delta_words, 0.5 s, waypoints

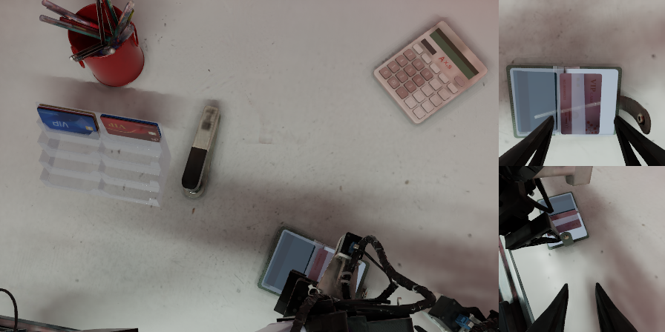R 247 752 -44, -50 75 44, 66 1 75, 37. L 103 792 -8, 12 95 30, 93 0 -37, 79. Camera 817, -1 97 24, 100 1 0

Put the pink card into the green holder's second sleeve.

R tipaway 0 open 1 L right 4 down 3 near 4 tipright 1 close 1
